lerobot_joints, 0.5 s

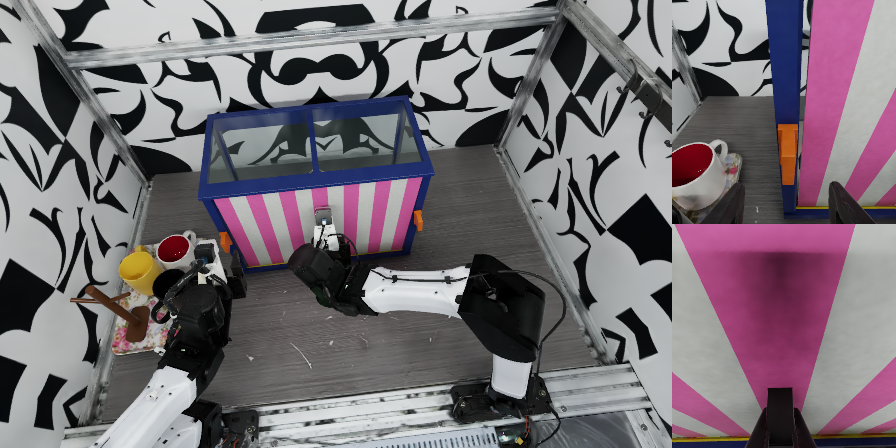R joints 59 108 69 2 53 30, 359 30 174, 93 1 -36, 1 -100 0, 14. L joints -21 49 15 22 -22 -3, 313 251 197, 98 2 -20, 1 -100 -3, 52. Camera -93 30 889, 56 -4 -83, -10 -99 -3
{"right_j1.pos": 59.1, "right_j2.pos": 107.9, "right_j3.pos": 69.2, "right_j4.pos": 2.1, "right_j5.pos": 52.7, "right_j6.pos": 30.3, "right_grip.pos": 15, "left_j1.pos": -21.5, "left_j2.pos": 49.0, "left_j3.pos": 15.4, "left_j4.pos": 22.2, "left_j5.pos": -21.5, "left_j6.pos": -2.8, "left_grip.pos": 55}

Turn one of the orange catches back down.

{"right_j1.pos": 58.8, "right_j2.pos": 108.2, "right_j3.pos": 69.1, "right_j4.pos": 2.7, "right_j5.pos": 51.9, "right_j6.pos": 29.9, "right_grip.pos": 0, "left_j1.pos": -17.6, "left_j2.pos": 62.2, "left_j3.pos": 18.6, "left_j4.pos": 32.5, "left_j5.pos": -17.4, "left_j6.pos": -2.2, "left_grip.pos": 53}
